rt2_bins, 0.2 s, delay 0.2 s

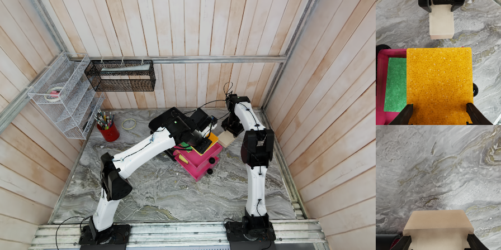R 456 -290 100, 3 -5 -100, -74 -67 1, 58. L 311 -117 230, 35 -39 -85, -75 -67 0, 56. Camera -123 -49 880, 64 0 -77, -2 -100 -1

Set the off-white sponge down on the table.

0 127 128 123 128 128 128 110 128 128 128 128 128 128 114
